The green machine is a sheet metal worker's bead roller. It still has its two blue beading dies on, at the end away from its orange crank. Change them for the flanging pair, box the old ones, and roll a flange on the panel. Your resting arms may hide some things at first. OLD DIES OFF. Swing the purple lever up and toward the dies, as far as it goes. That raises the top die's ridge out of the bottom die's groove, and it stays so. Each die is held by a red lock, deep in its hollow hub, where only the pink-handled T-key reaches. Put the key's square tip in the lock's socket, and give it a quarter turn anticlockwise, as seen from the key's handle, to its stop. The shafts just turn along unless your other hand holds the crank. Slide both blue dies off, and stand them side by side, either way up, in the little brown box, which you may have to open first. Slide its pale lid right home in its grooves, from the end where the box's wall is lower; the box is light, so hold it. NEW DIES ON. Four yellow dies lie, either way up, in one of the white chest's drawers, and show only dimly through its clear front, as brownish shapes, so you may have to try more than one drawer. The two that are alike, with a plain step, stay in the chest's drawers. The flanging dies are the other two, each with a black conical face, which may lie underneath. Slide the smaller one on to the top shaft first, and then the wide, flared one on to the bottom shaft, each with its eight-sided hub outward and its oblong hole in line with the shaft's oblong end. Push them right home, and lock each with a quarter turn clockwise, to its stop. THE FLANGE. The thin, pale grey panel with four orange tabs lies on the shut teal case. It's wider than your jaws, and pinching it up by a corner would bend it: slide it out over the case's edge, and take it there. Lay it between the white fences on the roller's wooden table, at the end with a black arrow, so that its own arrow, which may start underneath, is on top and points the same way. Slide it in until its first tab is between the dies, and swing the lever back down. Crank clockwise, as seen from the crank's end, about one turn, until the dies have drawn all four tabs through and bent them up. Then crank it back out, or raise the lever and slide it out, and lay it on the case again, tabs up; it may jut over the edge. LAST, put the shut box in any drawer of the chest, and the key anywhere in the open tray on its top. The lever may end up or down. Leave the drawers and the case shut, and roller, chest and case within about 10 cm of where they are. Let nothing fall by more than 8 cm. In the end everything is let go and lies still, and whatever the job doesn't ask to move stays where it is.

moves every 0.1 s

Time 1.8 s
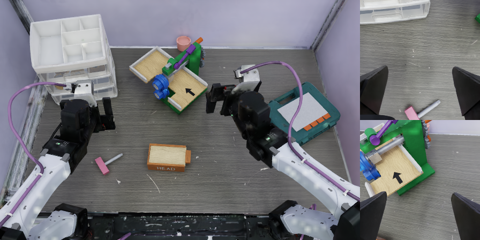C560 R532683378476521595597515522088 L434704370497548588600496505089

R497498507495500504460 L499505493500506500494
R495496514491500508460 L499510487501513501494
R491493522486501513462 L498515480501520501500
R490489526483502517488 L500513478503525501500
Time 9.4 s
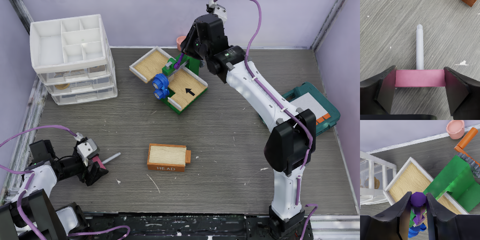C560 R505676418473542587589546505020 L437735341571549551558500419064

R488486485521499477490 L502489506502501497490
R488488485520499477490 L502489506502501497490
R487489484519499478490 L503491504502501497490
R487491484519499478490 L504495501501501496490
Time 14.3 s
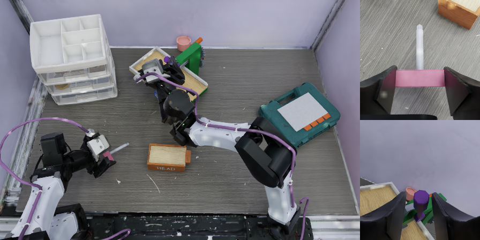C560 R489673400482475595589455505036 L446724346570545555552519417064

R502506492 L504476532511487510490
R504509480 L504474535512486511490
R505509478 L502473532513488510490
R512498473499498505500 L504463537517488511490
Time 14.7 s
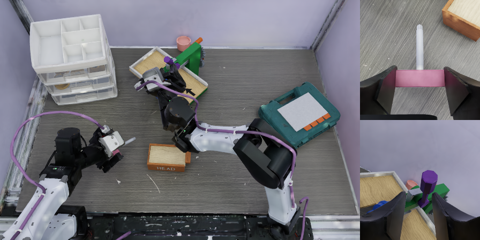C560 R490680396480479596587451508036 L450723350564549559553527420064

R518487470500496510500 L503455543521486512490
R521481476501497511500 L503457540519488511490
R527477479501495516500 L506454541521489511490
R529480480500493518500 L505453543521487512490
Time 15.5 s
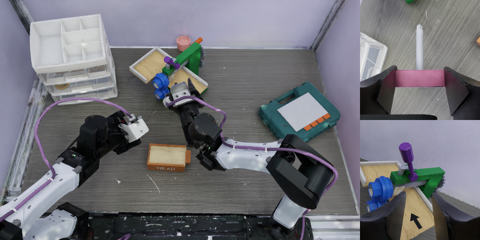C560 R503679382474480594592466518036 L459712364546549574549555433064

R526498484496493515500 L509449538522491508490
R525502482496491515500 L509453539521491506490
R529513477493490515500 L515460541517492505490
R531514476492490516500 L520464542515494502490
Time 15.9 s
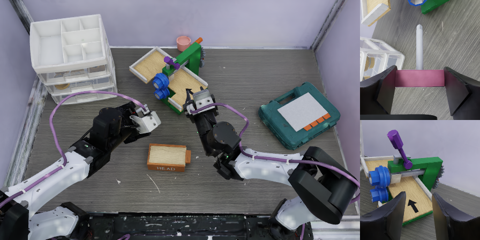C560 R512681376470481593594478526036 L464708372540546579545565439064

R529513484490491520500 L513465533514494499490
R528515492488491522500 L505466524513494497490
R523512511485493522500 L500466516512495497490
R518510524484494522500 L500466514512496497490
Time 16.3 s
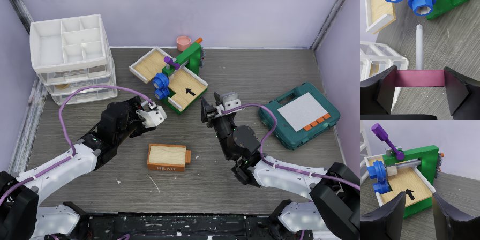C560 R522684375470484594595499531036 L466708376539545581545567441064

R513505533483495521500 L501468513511496497490
R510499537484495521500 L501468513511497497490
R510496539485496521500 L501471511510497497490
R513500538484497520500 L500479507507498498490
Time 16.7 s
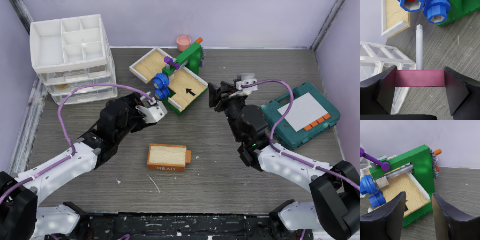C560 R528683387472490596594520529036 L466702379537538585548570447064

R517502535484497520500 L499489503503499499490
R520501533484498520500 L500495500
R523499531484499521500
R525498530484499522500
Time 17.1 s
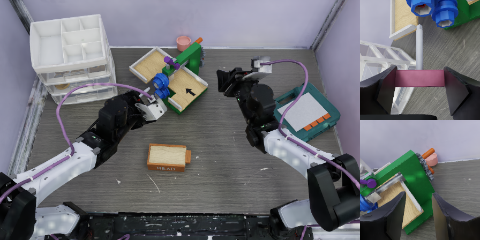C560 R536683397475499597589539524036 L466699380537535586549571450064

R525499530484499523500 L500503498
R525500531483499523500 L500503499
R514503534482497523500 L500503499
R504504536481496523500 L500503499
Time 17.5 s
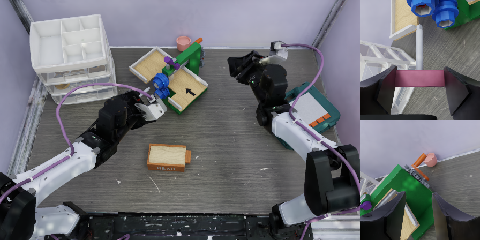C560 R544682408476508597579559515036 L466699380537535586549571450064

R491507537481493522500 L500503499
R484510536480492521500 L499503499
R481514534480492520500 L499503499
R481515534480493520500
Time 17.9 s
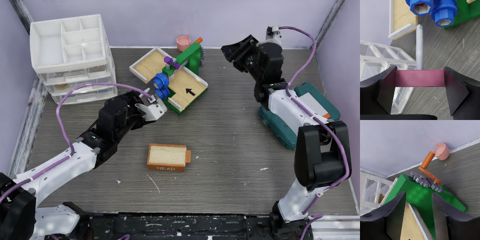C560 R539685421467519592567574509036 L466699379537536586549571449064

R483517532479494519500
R485519532478495519500
R486521531478495520500
R487523529477496520500
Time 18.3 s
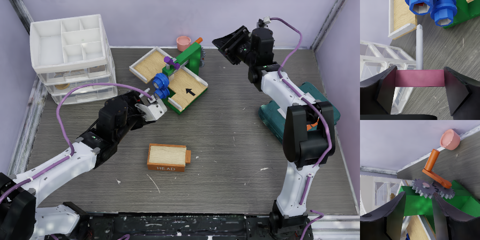C560 R532691432458529586554584498036 L466700379537536586549571449064

R488527527476496520500
R489528525475497520500
R494518515481498515500
R496516512483499513500
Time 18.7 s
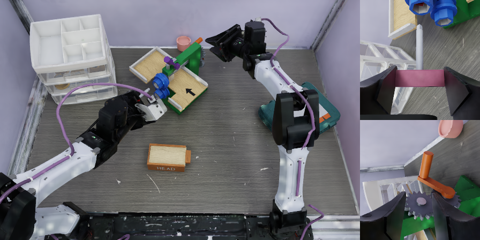C560 R527700440450539578541589482036 L466700379537536586549571449064

R496513510486499511500
R496509515488500511500
R499509511491500508500
R499509508492501506500
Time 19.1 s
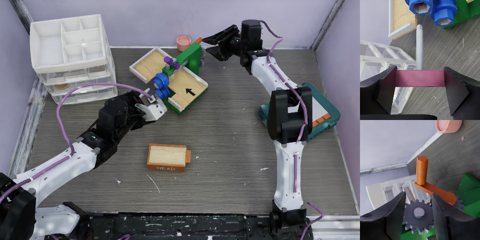C560 R525704443447542573535590474036 L466700379537536586549571449064

R499505508495501504500
R498500510497501503500
R498500510498500503500
R499502509498501502500
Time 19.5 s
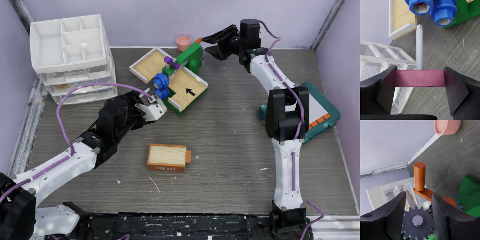C560 R524705446446542573533590472036 L466700379537536586549571449064

R498503508498501502500
R497503508498500502500
R496502507
R497500505
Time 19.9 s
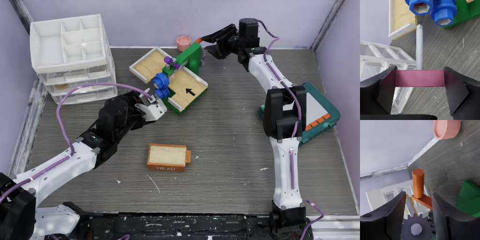C560 R524707449446542573533590472036 L466700379537536586549571449064

R497499501
R497498500
R498497500
R498497500
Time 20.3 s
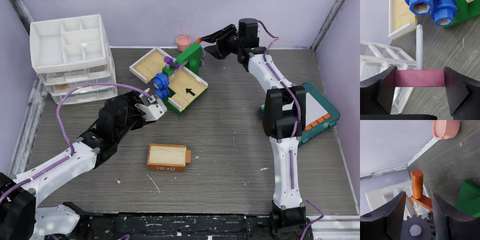C560 R524707449446543573532590471036 L466700379537536586549571449064

R498497501
R498498500
hold
R499502499
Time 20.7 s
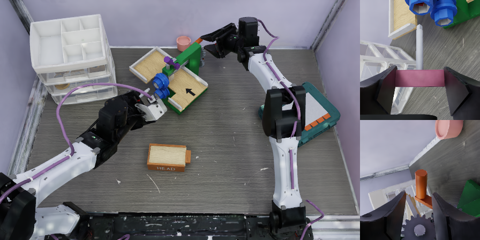C560 R523706449446542573531590471036 L466700379537536586549571449064

R500502499
R500502500
hold
hold
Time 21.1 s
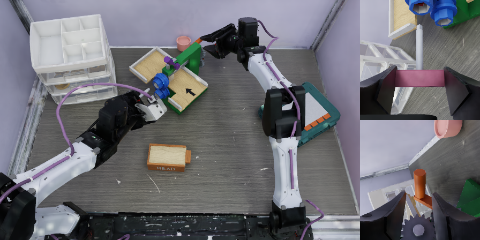C560 R523706449446543572531590470036 L466700379537536586549571449064

hold
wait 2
R496503505 L502500501
R492506509 L504499501
R489508512 L506498502
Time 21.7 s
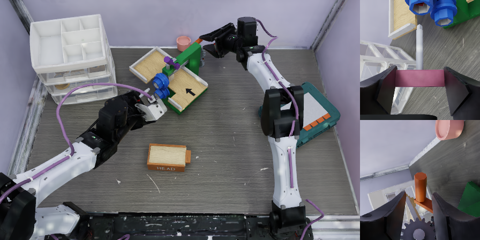C560 R522707451445542572531591471036 L466700379537536586549571449064

R488511512 L508498503
R489509511 L509497504
R492507511 L509496505
R497503508 L507496506
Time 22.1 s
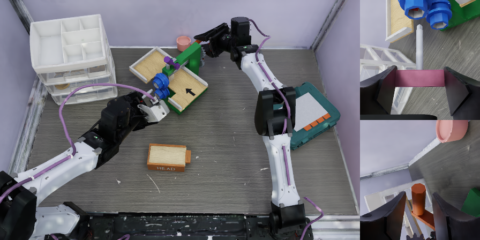C560 R518710454444542571531591472036 L468700379539537585547571448064

R500501505 L505495506
R503500502 L503496505
R503499502 L502496505
R503499503500503500493 L502497505
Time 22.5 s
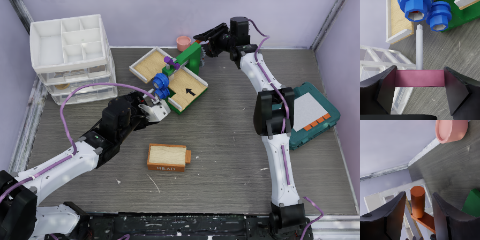C560 R517711454444542571531590471035 L469699379538537585547571448064

R503499502500503500493 L502496505
R503499502500502500494 L502498504
R502499501 L501499502
hold
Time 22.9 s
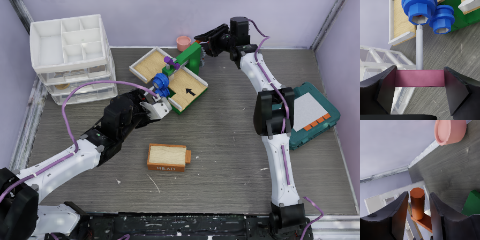C560 R518711454445543572531590470029 L470698380537536585548571449064

hold
R500499500500500500479
R500499500500500500479
R500498500500500500486
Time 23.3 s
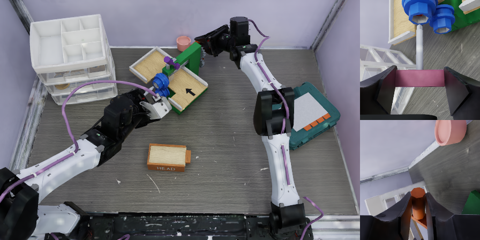C560 R518711455445543572531590470018 L469699380537536586549571449064

R500499500500500500491
R500499500500500500491
R500499500500500500491
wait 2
R503493496
R507487493
R512482488
R516478483
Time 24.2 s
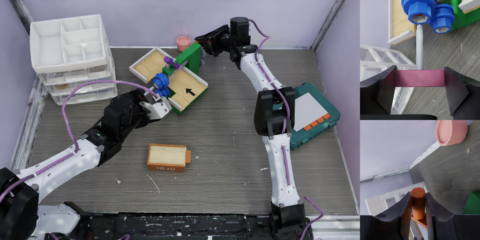C560 R519710454446541573530591471018 L469699380537536585549571449064

R515479483
R514484482
R513490484
R513491484
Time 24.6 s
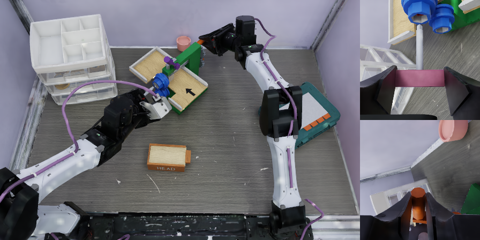C560 R522705451446541574530591471018 L469699380537536585549571449064

R511493485
R509496486
R509497487
R509498487
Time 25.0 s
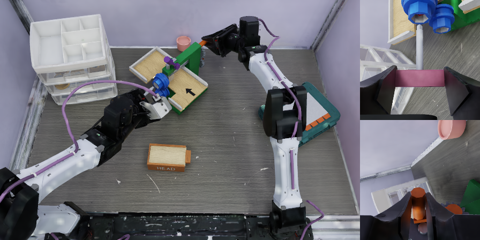C560 R524704449446541574530591471018 L469699380537536585549571449064

R508499488
R507500489
R505501491
R503501493
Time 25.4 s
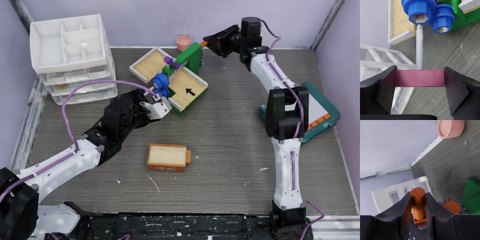C560 R525704448446541574530591471018 L469699380537536585549571449064

R503501494
R503501494
R503501494
R503501494
R503501494
R503501494
R502501494
R502501494
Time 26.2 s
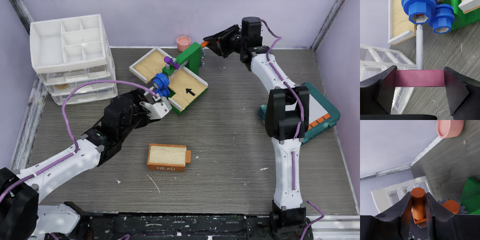C560 R526704447446542573531591471018 L469699380537536585549571449064

R501501495
R500501496
R498501498
R498501499
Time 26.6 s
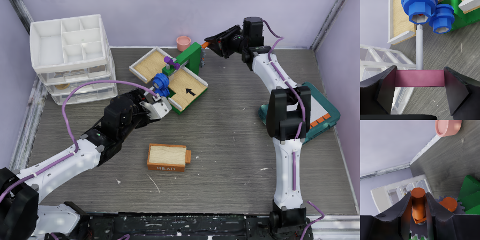C560 R526704447446542573531590470018 L469699380537536585549571449064

R497501499
R498501499
R498501499
R498501499
R498501499
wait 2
L501500502
L503500504
L503500504
L502499503
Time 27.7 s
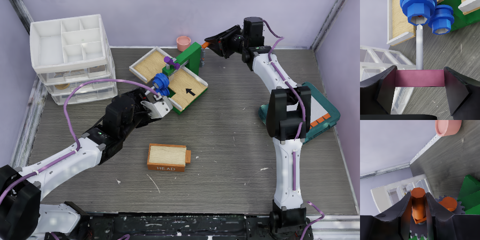C560 R527704446446542572531590470018 L470699381537537585548571448064

L503498503
L505497505
L505498505
L506498505
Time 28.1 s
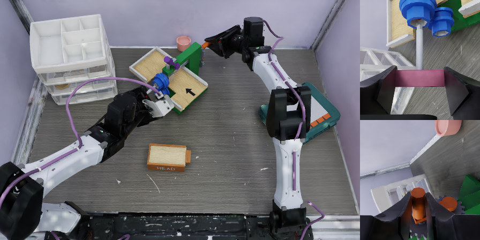C560 R527704446445542572531590470018 L471700382537538585548571448064

L506498506
L506496505
L504496504
L502495502503499498490
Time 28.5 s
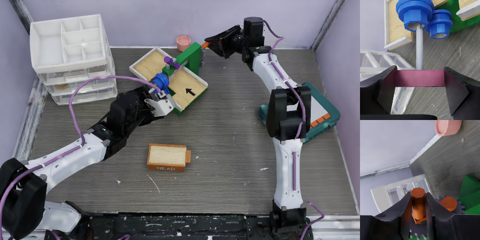C560 R527704446445542572531590470018 L472700383537539584547570447064

L501494502503499498490
L501494502503499498490
L501495501
L501496501
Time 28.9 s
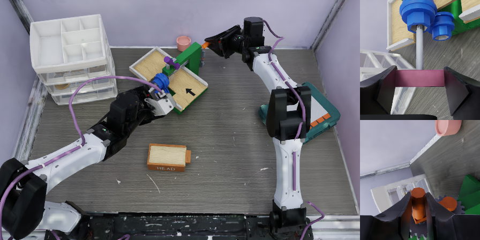C560 R527704446445542572531590470018 L472699383537537585548571449064

hold
hold
hold
L499502499
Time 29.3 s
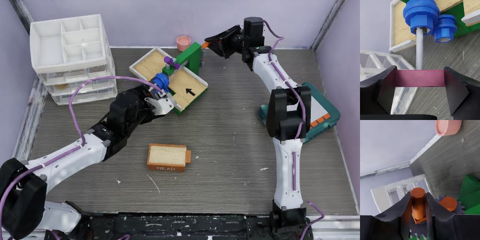C560 R527704446445542572531590470018 L473698384537535586549571450064

L500503499
L499503499
L499503499
L499503499
L499503499
L501503501
L503503503
L505503505
L506502506
L505498505
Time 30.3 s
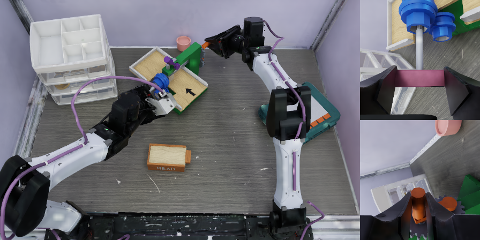C560 R527704446445542572531590470018 L472700384535537586549571449064

L505494505
L505493504
L506493504
L506493504
L506493504
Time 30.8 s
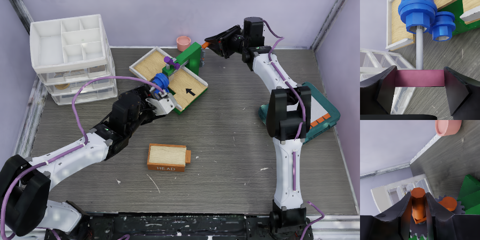C560 R527704446445542572531590470018 L472701384535537586549571450064

L505493504
L505494504
L505494504
L505494504
L505494504
L505494504
L505494504
L499496499
L493498493
L487499487
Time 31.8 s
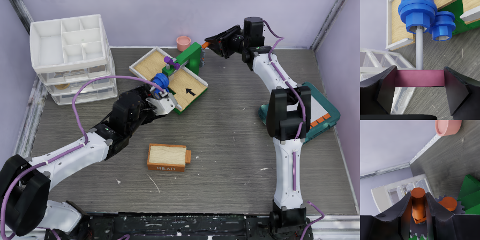C560 R527704446445542572531590470018 L472701384535537586549571449064

L482500481501503498490
L478497478502503498490
L477495479502503498490
L480497482501503499490
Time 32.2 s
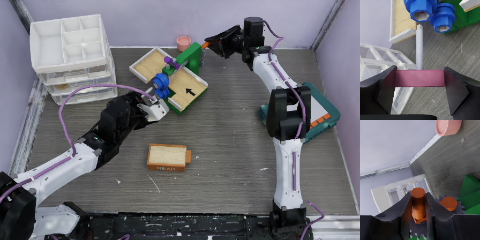C560 R527704446445542572531590470018 L468698378538533586551571451064

L487502487
L492508492498502502490
L497514497496501504490
L499516500496501504490
